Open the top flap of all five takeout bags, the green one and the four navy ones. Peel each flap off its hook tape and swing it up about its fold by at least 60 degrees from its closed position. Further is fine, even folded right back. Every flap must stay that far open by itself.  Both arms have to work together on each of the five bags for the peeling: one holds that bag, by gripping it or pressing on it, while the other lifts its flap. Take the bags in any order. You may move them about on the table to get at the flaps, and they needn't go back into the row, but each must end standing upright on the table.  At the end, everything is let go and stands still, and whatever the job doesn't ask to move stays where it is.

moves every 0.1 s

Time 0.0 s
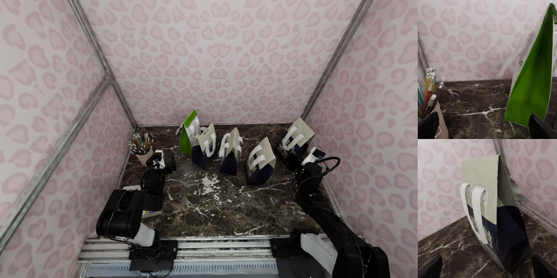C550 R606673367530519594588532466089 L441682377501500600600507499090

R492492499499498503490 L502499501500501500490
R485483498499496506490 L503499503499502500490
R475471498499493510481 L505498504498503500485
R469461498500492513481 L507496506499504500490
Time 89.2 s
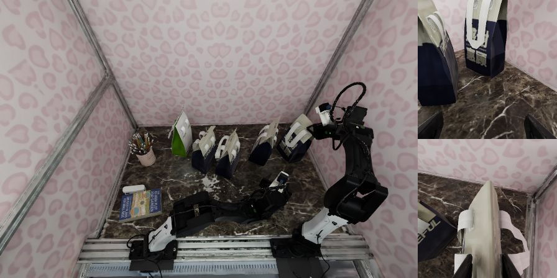C550 R622656393481563576597500525028 L577683341557520580581502442081

R496496496
R496495497
R497494498
R497493499
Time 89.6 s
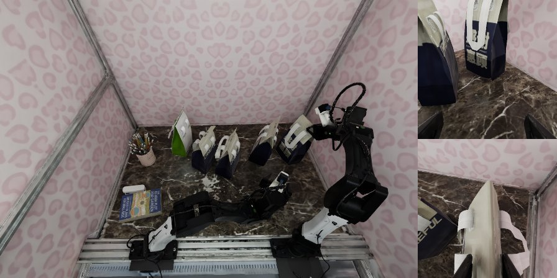C550 R621657392480564574597501525028 L577683341557520580581502442081

R498493500
R498494500
R498495500
R498496500
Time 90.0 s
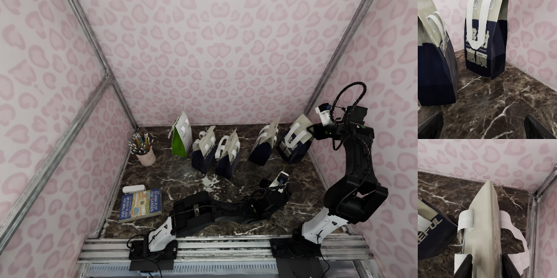C550 R621656393480563575597501525028 L577683341557520580581502442081

R498496500
R498497499
R499498499
hold
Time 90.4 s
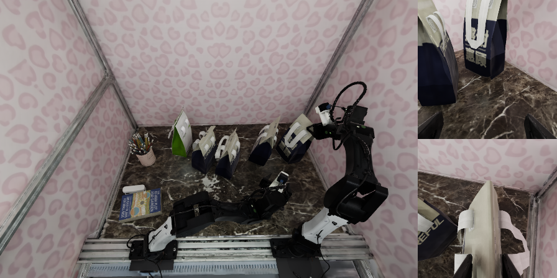C550 R621656393479563575597501526028 L577683341557520580581502442081

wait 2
R497499496500504500490
R494500492500508500490
R489501484500516500490
R488502480500523500490
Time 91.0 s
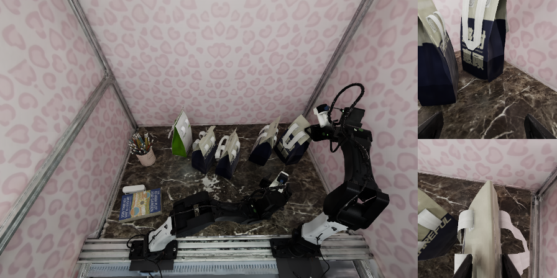C550 R616655388483563576598501521028 L577683341557520580581502442081

R491502479500529499490
R495501480501532499490
R499502481501534499490
R502504481501536500490
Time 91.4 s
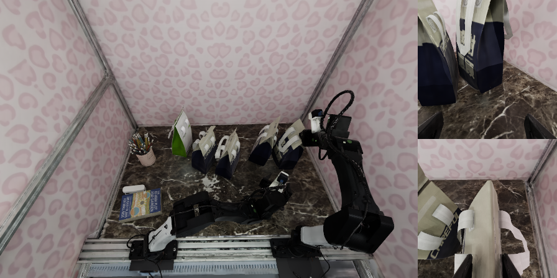C550 R607654380500563578600500500028 L577683341557520580581502442081

R503505480501537500490
R503505479501538499490
R504504477501538499490
R504505475500539499490
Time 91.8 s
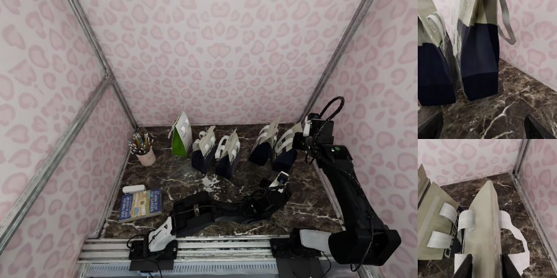C550 R600652374519562576597501475028 L577683341557520580581502442081

R506514472499539499490
R506521471498538498490
R512529477499531497490
R518533484499523496490
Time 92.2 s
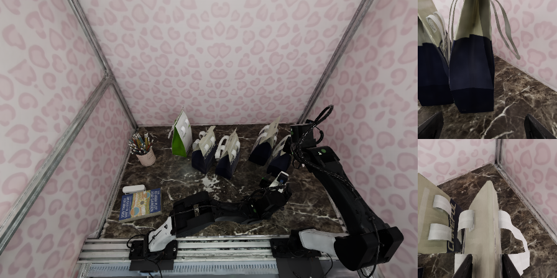C550 R596658367536564568588502452028 L577683341557520580581502442081

R520526490500517496490
R517511496502512496490
R514504499502509496526
R512504500501508496526
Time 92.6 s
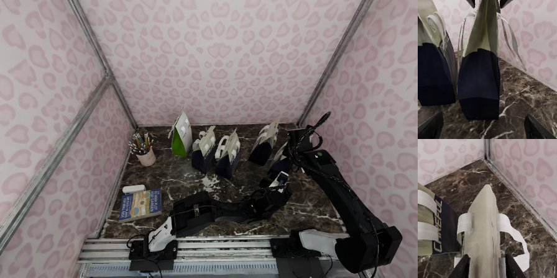C550 R598661365540564565585501447035 L577683341557520580581502442081

R511502500502506500518
R510500499503505503500
R509497498505503510500
R507494498508500516500
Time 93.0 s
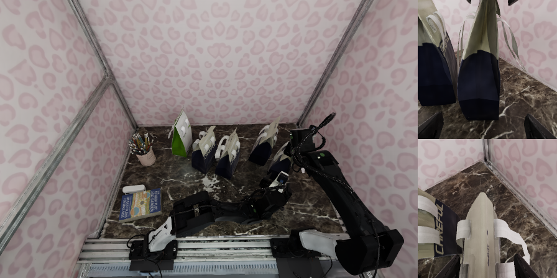C550 R599660365540563567583505445052 L577683341557520580581502442081

R506494498509498520500
R503496499509496522500
R501500501508495523500 L501499501
R500502502508494524500 L502499502
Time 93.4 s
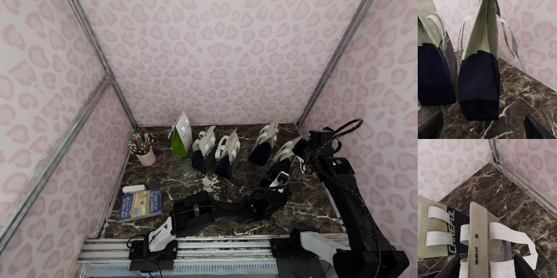C550 R603656363525562574580531448052 L578683341557520580581502442081

R500502503509493524500 L503497505
R499501503510492525500 L504497507
R499499503510492525500 L504499509
R499498503511492525500 L504501509
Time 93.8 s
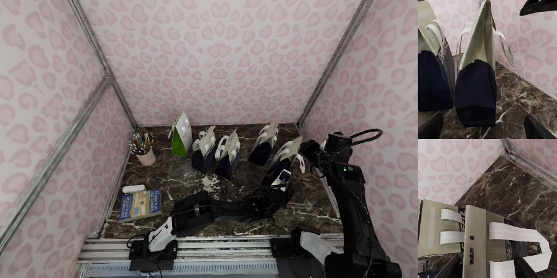C550 R606656362508559580571553454052 L580679341558518580581500441081

R499498503511491525500 L504503510499500503500
R500498503511491525500 L503504512499500503500
R500496503512491525500 L502503514500500503500
R500495503512491524500 L502503514500500503500
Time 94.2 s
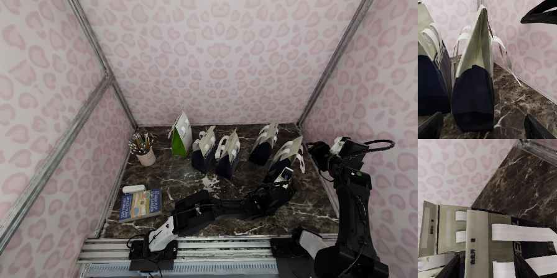C550 R608655361492551586557573463052 L582678343558518579581500441081

R500495502512491524500 L503503513500500503500
R501493501513491524500 L503502512500500503500
R502494501513491525500 L503502512500500503500
R502494501512491525500 L502502513500499504500
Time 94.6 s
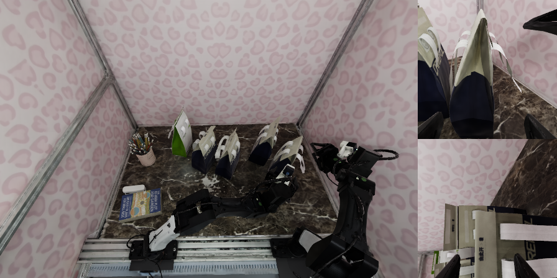C550 R610654360479538590542586473052 L583676345559518579580500441081

R502493501512491524500 L502503514500499504500
R502492501511491523500 L502503513500499504500
R502493501509493518500 L501505511500500504500
R503493500509493517500 L501505511500500504500
